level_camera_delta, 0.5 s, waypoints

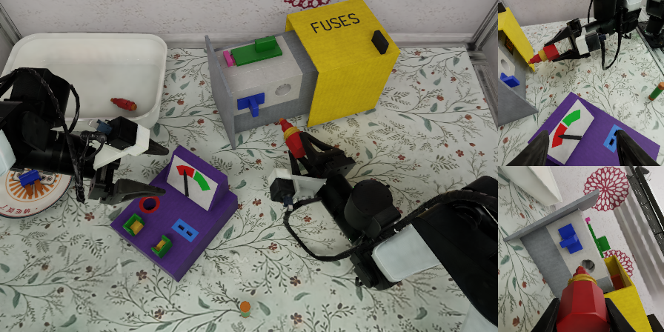R 94 589 367, -49 3 87, 37 -90 23, 38. L -139 514 279, 88 48 5, 0 11 -99, 61. Camera 708, 0 87 49, 100 0 0

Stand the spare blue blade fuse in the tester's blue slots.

R504513566499522510462 L425536521475445515501
